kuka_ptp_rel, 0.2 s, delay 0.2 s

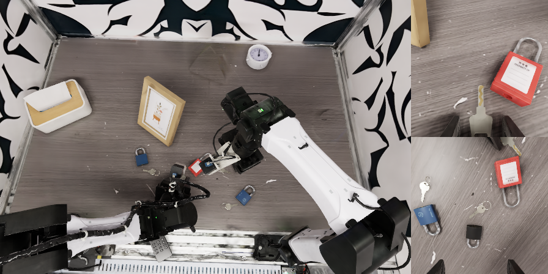R joints 31 94 79 -76 -10 -91, 234 -128 137, -9 15 -98, 85 53 0, 59. L joints -75 99 32 11 -44 -48, 191 25 13, 76 -20 -62, -25 -97 1, 42. Camera 66 -47 777, 34 0 -94, 3 -100 1

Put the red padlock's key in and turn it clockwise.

R: GRIP(59.6)
L: PTP_REL {A1 0.16, A2 -0.05, A3 -0.43, A4 0.87, A5 0.10, A6 0.33}
L: GRIP(11.9)
